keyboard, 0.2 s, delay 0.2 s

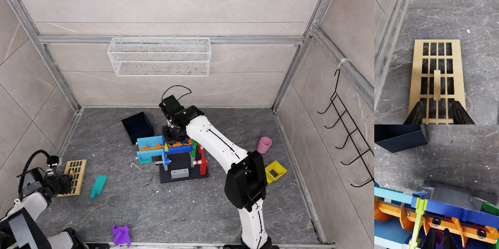R -59 680 506, -23 90 37, 94 11 33, 11. L -511 811 386, -9 71 70, 99 0 13, 35. Camera 873, 0 76 65, 100 0 0

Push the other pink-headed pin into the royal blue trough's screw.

R> x11 L> x1
